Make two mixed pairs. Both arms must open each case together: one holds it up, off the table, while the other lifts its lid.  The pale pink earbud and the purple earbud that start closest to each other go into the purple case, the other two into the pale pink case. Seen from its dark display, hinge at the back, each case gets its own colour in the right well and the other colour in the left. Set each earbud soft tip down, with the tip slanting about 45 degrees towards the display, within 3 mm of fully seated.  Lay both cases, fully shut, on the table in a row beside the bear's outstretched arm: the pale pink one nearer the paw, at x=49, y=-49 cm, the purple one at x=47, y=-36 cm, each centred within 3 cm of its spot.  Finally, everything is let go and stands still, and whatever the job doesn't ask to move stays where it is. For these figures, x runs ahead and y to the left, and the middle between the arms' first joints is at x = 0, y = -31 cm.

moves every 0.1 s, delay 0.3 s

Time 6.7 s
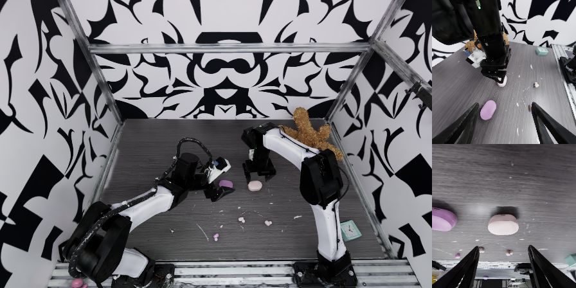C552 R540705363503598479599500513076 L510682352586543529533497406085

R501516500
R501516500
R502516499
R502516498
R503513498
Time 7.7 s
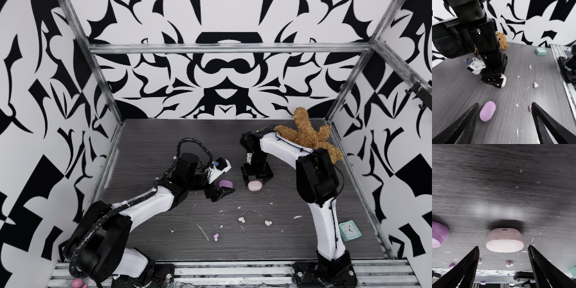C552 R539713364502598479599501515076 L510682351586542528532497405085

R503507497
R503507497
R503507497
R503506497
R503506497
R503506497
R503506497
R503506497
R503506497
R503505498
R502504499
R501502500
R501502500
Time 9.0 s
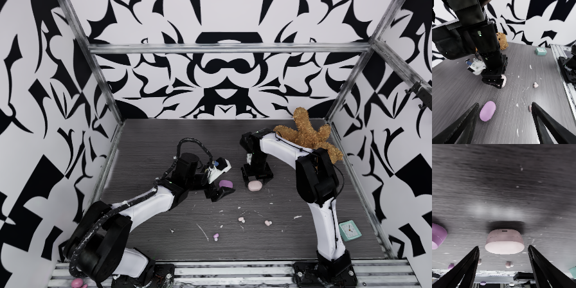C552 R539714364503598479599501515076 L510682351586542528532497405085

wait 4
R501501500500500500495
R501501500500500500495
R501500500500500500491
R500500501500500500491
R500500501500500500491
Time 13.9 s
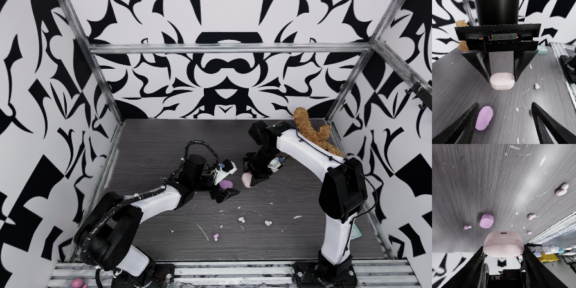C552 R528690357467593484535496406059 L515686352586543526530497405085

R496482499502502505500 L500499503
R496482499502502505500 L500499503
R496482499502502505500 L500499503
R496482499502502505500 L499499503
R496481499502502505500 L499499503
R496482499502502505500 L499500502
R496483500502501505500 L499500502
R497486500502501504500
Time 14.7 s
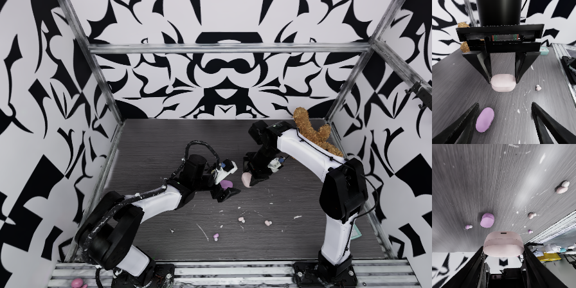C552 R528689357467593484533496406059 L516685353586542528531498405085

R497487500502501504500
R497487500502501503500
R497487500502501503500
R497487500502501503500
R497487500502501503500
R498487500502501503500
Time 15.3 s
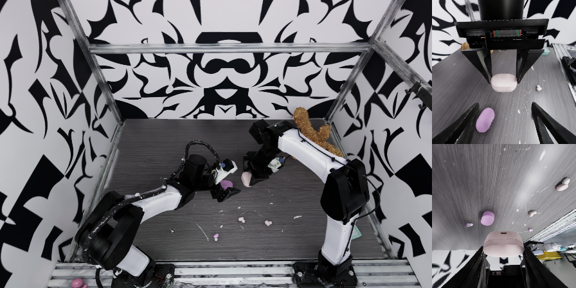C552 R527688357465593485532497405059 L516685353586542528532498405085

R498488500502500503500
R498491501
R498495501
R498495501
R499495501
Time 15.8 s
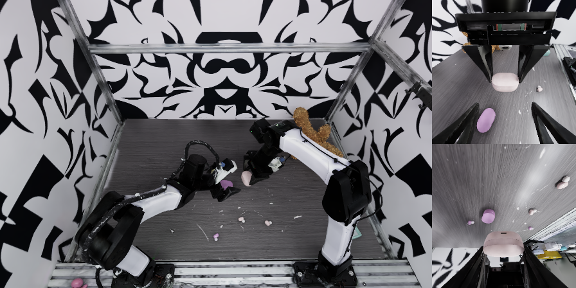C552 R527686357464592486532498405059 L516685353586541529532499405085

R498495501
R499496501
R499496501
R499496501
R499496501
R498496501
R499496501
R499496501
R499496501
R499496501
R499496501
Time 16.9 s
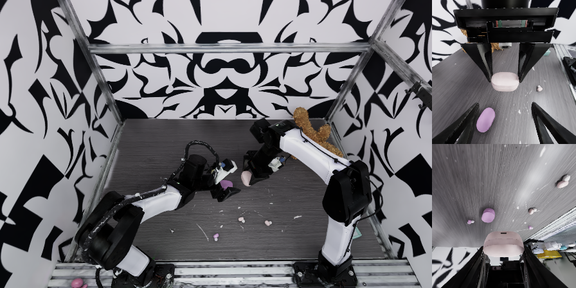C552 R527686357463592486532498405059 L516685353586542529532499405085

R499496502
R499496502
R499496501
R500497501
R500498501
R500498501
R500498500
R500498500 L509503504500501499500
R500498501 L516506507500502499500
R500498500 L519506508
R500498501 L521499509502502497495
R500498501 L519491511504502496495
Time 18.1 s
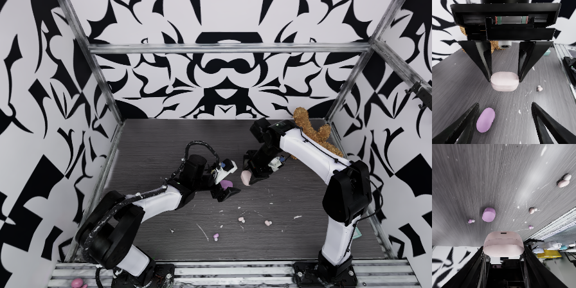C552 R527685357463592486532499405059 L516686353586542529532499405085

R500498501 L518489512504501496500
R500498500 L516491510503501497500
R500498500 L514491508503501497500
R500498500 L513493507503500497500
R500498500 L513493508503500498500
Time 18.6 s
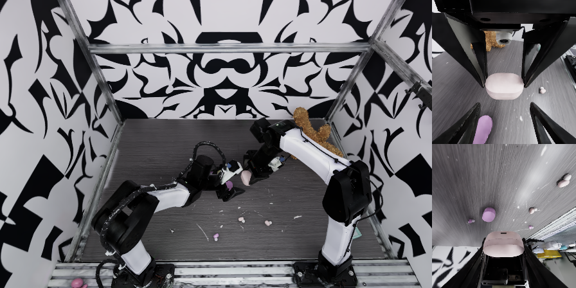C552 R527685357463592486532499405059 L522691355587543525530496405081

R500498500 L514493508503500498500
R500498501 L511492507503500498500
L508491507503499498500
L506491506
L506492505
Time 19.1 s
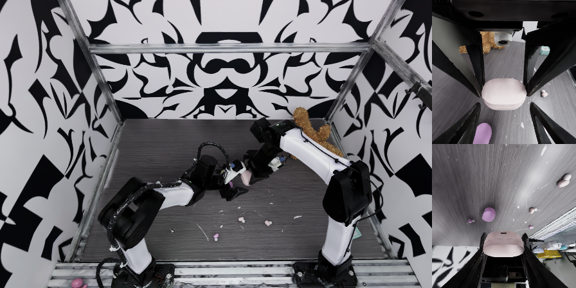C552 R527685357463592487532499405059 L525692356587542525529497404081

L506492504
L506492504
L505492504
L505492504
L505492504
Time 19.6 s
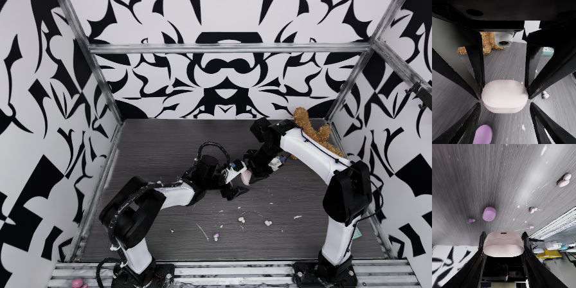C552 R527685357463592487532499405059 L525692356587541526530497404081

L505492504
L505492504
L505493504
L503495503
L502498502
hold
L500500501499500500494
L500500501500501500494
L500500501500501500488
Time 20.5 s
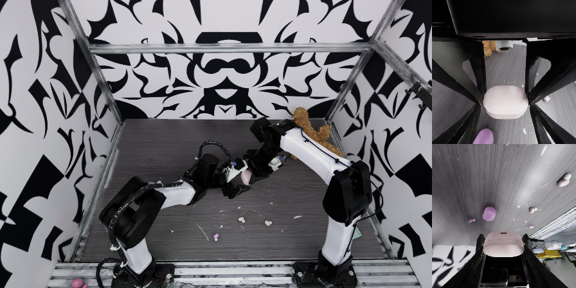C552 R527685357463592487532499405059 L526690357588540527530499404081

L500501500499501500488
L500501500499501500488
L500501500500501500488
L500501500500501500488
L500501500500500500488
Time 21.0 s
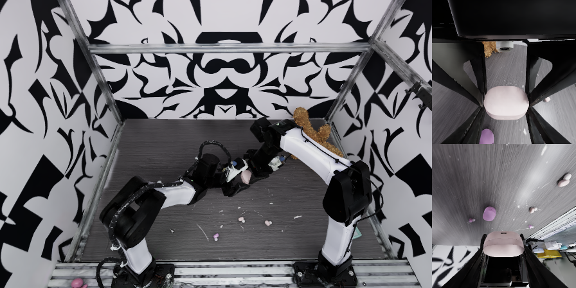C552 R527685357463592487532499405059 L527690358588540527530499405063

L500501500500500500494
L500501500500500500494
L500501500500500500494
L500501500500500500504
hold
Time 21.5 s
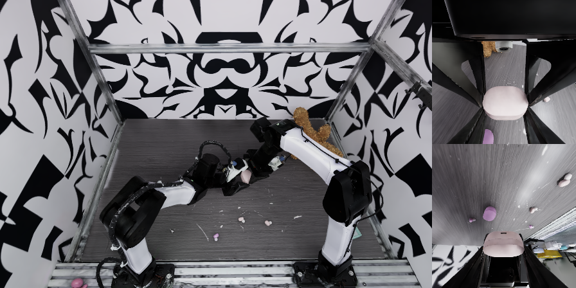C552 R527684357462592487532500405059 L527690357588540526529498404057

hold
R501500499497500507500 L500501501500500498500
R501498499495500513500 L500502501501500496500
R501497498493500520500 L500502500501500494500
R500497497492500523500 L499502499502501493500
R499495497492500524500 L499500498503501492500
R499493497493500525500 L499498499504501491500
R499492497493500525500 L500498498504501491500
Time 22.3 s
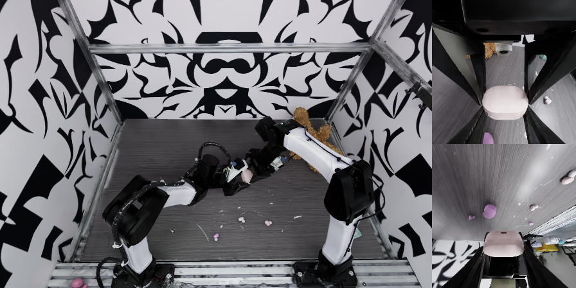C552 R527685358453587483533499405059 L527690358589537527530498405057

R499493498492501526500 L500498498504502491500
R498492498492500526500 L499497498504501491500
R497494498491500527500 L498499498503501491500
R497496498490500527500 L497501498502501492500
R497499497489500528500 L497504497501501493500
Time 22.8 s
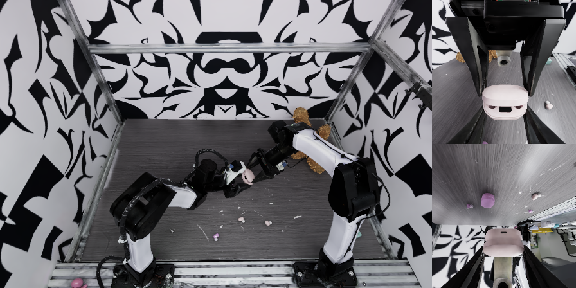C552 R529683358432569477532500405059 L529691358592527528530498404057

R497500497488500528500 L497504496501501493500
R497499496488500529500 L498503496501502493500
R497498496490500522500 L498501496501502494500
R496497495493500516500 L498499496500502496500
R496496495495500510524 L497497496501502498500
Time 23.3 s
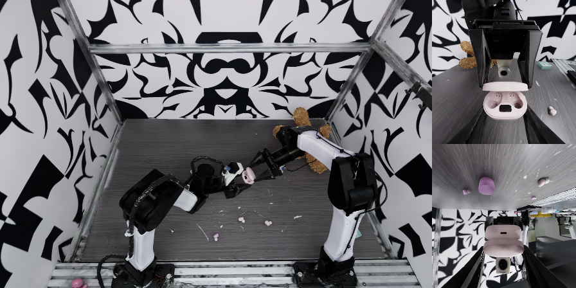C552 R531682359416546472532501405059 L529691358594516529530499405057

R496497496495500507524 L497498496
R496500496495500505515 L497500496
R497502497495500503500 L497500496
R497504498495500502500 L497500496
R497504498495501502500 L497500497
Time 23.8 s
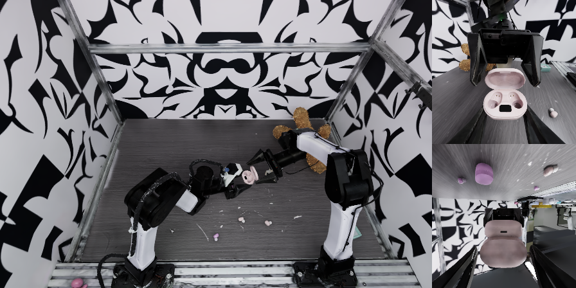C552 R531681359410533470532503405081 L529691358595512529530499404057

R497504498495501502500 L498499499
R497504498495501502500 L498497500
R497504498495500502500 L499497501
R497505498495500502500 L499497501
R497505498495500502500 L499497501
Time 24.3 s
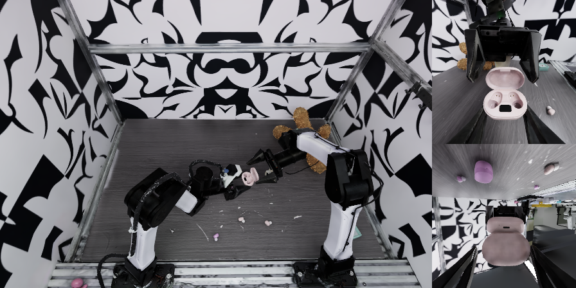C552 R531681359410532470532503405082 L529692357595513528528498404057

R497505498495501501500 L499497501
R497505498495501501500 L499497501
R497505498495501501500 L499497501
R497505498495500502500 L499497501
R498505497495500502500 L499497501
R497505497495500502500 L499497500
R497505497495500501500 L500497500
R497505497494500501500 L500498499
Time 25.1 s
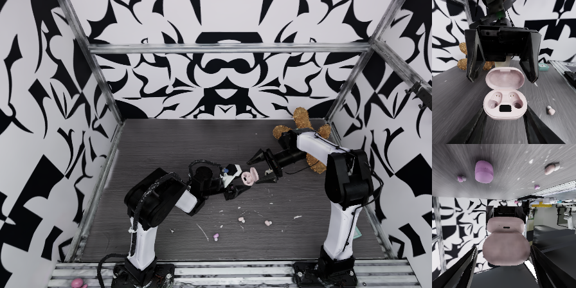C552 R531681359410532471532504405082 L528692357595513528528498404057

R497505497494500501500 L500497500
R497505498494500501500 L500497500
R498505498495501501500 L500498499
R497505498495501501500 L500498500
R497505498495500501500 L500498500
R498505498495500502500 L500498500
R498505497495500502500 L500498499
R497505497495500501500 L501498499
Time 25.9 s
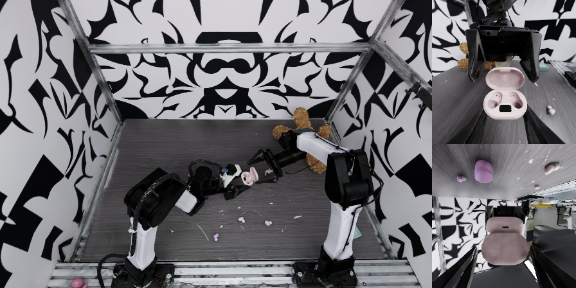C552 R531680359410532470532503405082 L528692357595513528528498404057

R497505498495501501500 L500498500
R497505498495501501500 L500498500
R497505498495501501500 L501498500
R497505497495500501500 L501498500
R498505497495500502500 L500498500
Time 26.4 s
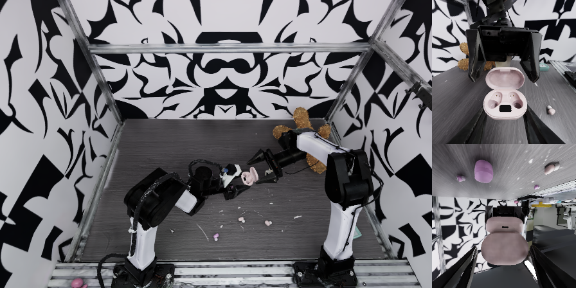C552 R531680359410532470532504405082 L528692357595513528528498404057

R498505497495500502500 L501498499
R503499499497500494500 L501498499
R509494501499501486500 L501498500
R514491502504500481500 L494501498496495504500
R517489499509499478500 L488505495492490508500
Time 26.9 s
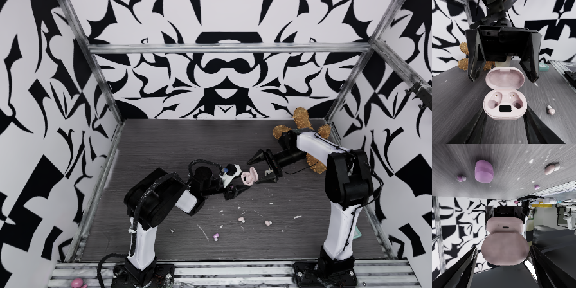C552 R531680359410532470532504405082 L528692357595513528528498404057

R516492494514495481500 L483509494489485512500
R515497492517493484500 L481513496488482514500
R512505490518490488500 L481521496486480516500
R510508490520487491500 L479528495485478517500
R507510488521485493495 L477530495486476516500
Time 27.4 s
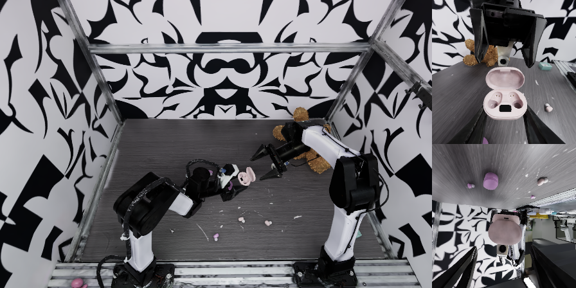C552 R534676360418551474535509407082 L524690356592518535536496407057

R506512487522484494495 L475529495487474515500
R505512488523483496495 L473527496489473514500
R505512489524482497500 L472524498490472513500
R505512491524481497500 L470522498492471511500
R504512491524481497500 L469521498494470510500
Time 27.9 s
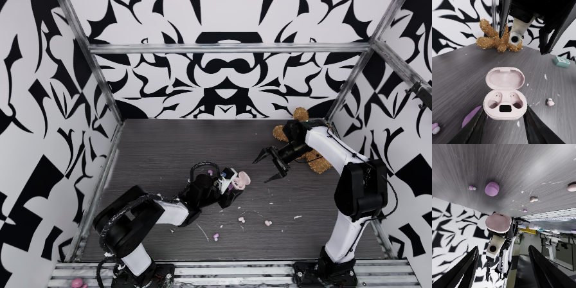C552 R537677357426563476548525416077 L519695353580535549555491417057

R504512491524480497500 L468521497496469509500
R504512491523480497500 L468519498498468509500
R504512491523479497495 L467517498500468507500
R504512492523479497495 L465516498502468506500
R504512491523479497500 L463521498504467505500
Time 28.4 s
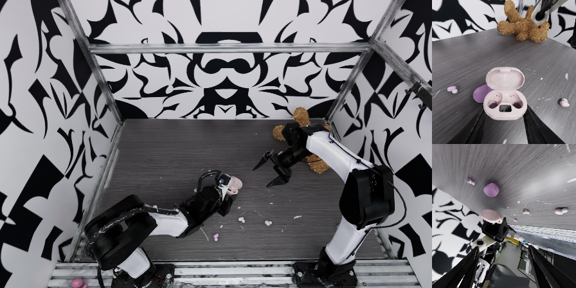C552 R538680353433571479566544440076 L511701349556548568579492439057

R504512492523479497500 L463526498505467505500
R504512492522478497500 L470535499505474505500
R504512493522478497500 L476536502505481504500
R504512493521478497495 L483528504505488502500
R504512493521477496495 L489518504505492500500
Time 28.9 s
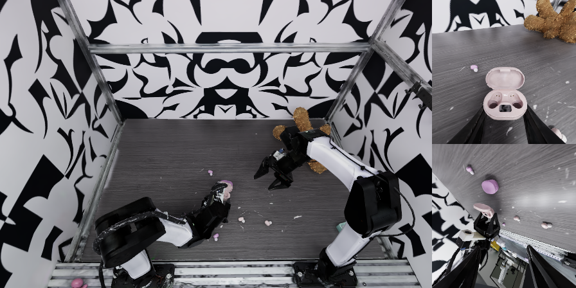C552 R539683349439577481578553467071 L504707347533548581593496464057

R504512493521477496495 L494505503505494499500
R504512493521477496500 L495500503504495500500
R505512493520477496500 L494500501503495502500
R505512494520477496500 L493503500502496503500
R504512495519476495500 L492504500501496504521
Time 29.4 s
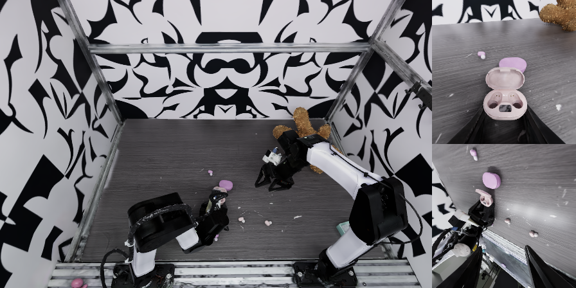C552 R540686345447583484584555505066 L500718347522546586597498476057

R504512494519476495500 L492505499501496504521
R504512494518476495495 L492506499500497505514
R505512494518476495495 L492506499500497505500
R505512494517475495500 L491495493500497505500
R505512495517475495500 L490483488500497505500
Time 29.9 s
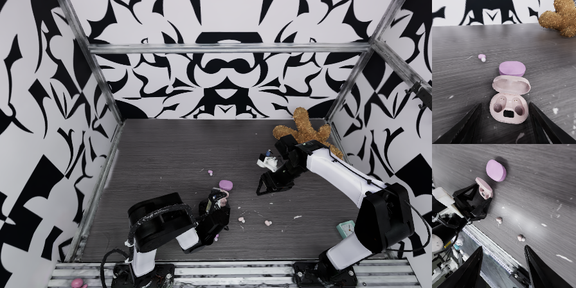C552 R541688342453588487580548535065 L500716348522545587597496477077

R505512495516477495500 L488471482500497506500
R505511496514479495500 L485467479500496507500
R504510497513482495500 L481476478498495510500
R504510497513480495495 L478481487494495515500
R504511494513478494495 L478479496490496517500
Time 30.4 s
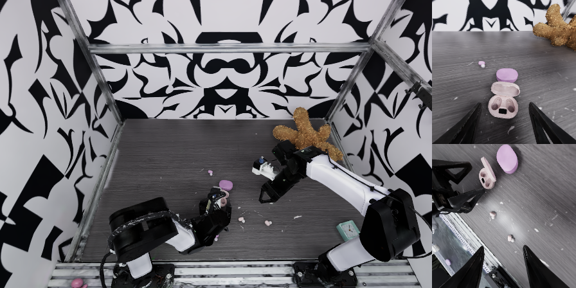C552 R543691338462592490566534567061 L502706345526541587597491476077

R505512494514476494495 L479486508484497519494
R505512494514476494500 L478499513479499521494
R505512494514475493500 L477518513473501524492
R505512495513475493500 L479527508470504525495
R505512495513475493500 L483528506469507524493
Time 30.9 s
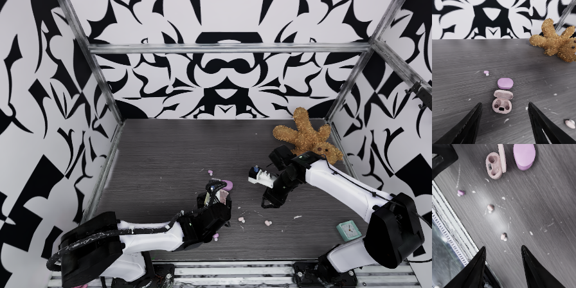C552 R543693335468594493549523584055 L500691343524544586597490478075

R506512495512475492500 L484526505469508523500
R506512494512474492495 L484524504469508521494
R505512495512474492495 L484521504469508520500
R506512495511474492500 L483520503468508519493
R506512495511475491500 L482519502468509519495
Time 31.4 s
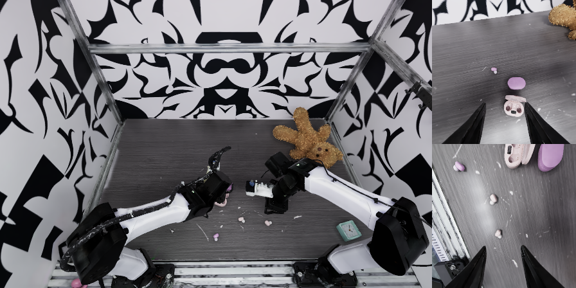C552 R544696332477597498518507598053 L496691355514571569598500480062

R507512495510475491500 L482519500468509518493
R507512494510474491500 L481518498467509518495
R507512494509474491495 L481518496466509517493
R507512494509474491495 L480516496466508517500
R507512495508474490495 L479517495465508517494
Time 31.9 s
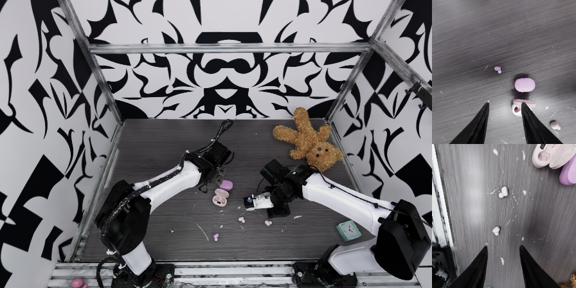C552 R545699328485599502486496599050 L494693365507590544596505474052

R507512495508474490500 L480518495465508517500
R507512495507476490500 L483523495468508515495
R507512495506479490500 L485526492471507513500
R508511496505482492500 L487526488475506512500
R507509499504488494500 L487518482480505511500
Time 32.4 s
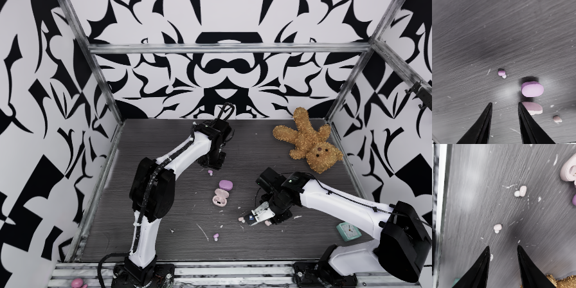C552 R546701325493600506454491588043 L492696377500599517594506467042

R507511499503491494500 L489516481484504509500
R506512499503492495500 L489514482486503509500
R505513498503493495500 L491515487488502508500
R506514498502494495500 L491518488489502508500
R505512499502495496500 L490518486489502508500
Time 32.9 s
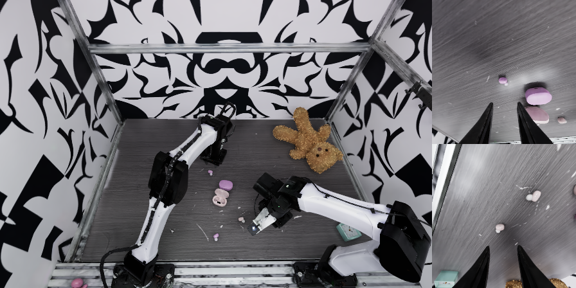C552 R547703324497600509438491578043 L493702381495600504592506462040

R506512499502496496500 L490515486489502507500
R506513498502496495500 L491514488490502507500
R506513498502496495500 L491514488490502507500
R506512499501497496500 L489514485490502508500
R506511499501498496500 L488512483490502508500
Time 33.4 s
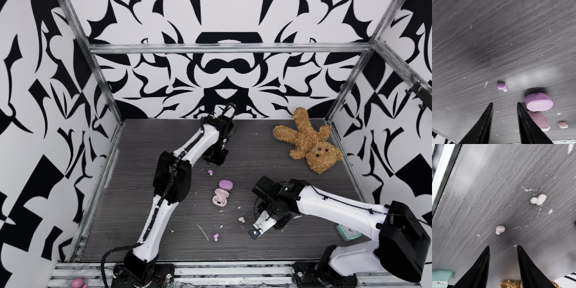C552 R547705324498599510432491573043 L494705383495600502592506462040

R506510499501499496500 L487510482490502508500
R506510499501500496500 L488509482490502507500
R507510499500500496500 L488509482490502507500
R507510498500500496500 L488509482490501507500
R507510498500500496500 L488509482490501507500
